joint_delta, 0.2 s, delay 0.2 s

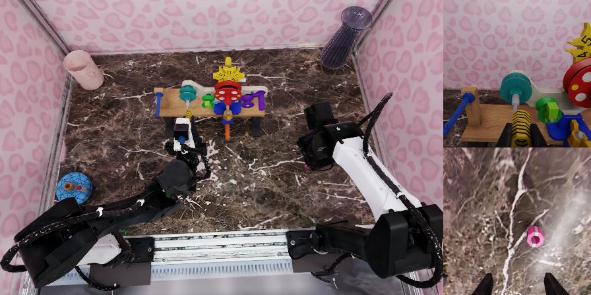R joints 8 79 54 -56 7 76, 257 -288 90, 15 -9 -98, -92 -37 -10, 50. L joints -55 85 32 57 -53 4, 323 73 231, 100 -5 1, -5 -100 0, 17. Camera 5 -2 879, 34 -1 -94, -4 -100 0

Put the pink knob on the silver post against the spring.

R444535501486454503501 L502500500492494501483
